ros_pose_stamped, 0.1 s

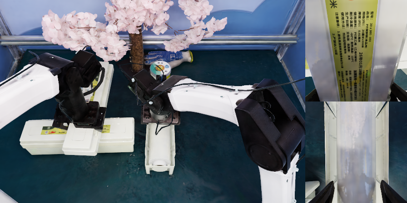R 346 -35 71, 43 -3 -90, -4 -100 1, 69. L 266 185 137, 8 0 -100, -6 -100 0, 86. Camera -127 -5 739, 63 -1 -78, -1 -100 0
right_pose: {position: {x: 0.3458, y: -0.0345, z: 0.0711}, orientation: {x: 0.976, y: -0.019, z: 0.218, w: 0.010}}
right_gripper: {position: 0.0688}
left_pose: {position: {x: 0.2656, y: 0.1851, z: 0.1374}, orientation: {x: 0.999, y: -0.031, z: 0.041, w: 0.001}}
left_gripper: {position: 0.0861}

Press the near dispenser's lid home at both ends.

right_pose: {position: {x: 0.3473, y: -0.0298, z: 0.1255}, orientation: {x: 0.964, y: -0.005, z: 0.264, w: -0.001}}
right_gripper: {position: 0.0689}
left_pose: {position: {x: 0.2657, y: 0.1852, z: 0.1374}, orientation: {x: 0.999, y: -0.030, z: 0.040, w: 0.001}}
left_gripper: {position: 0.0445}
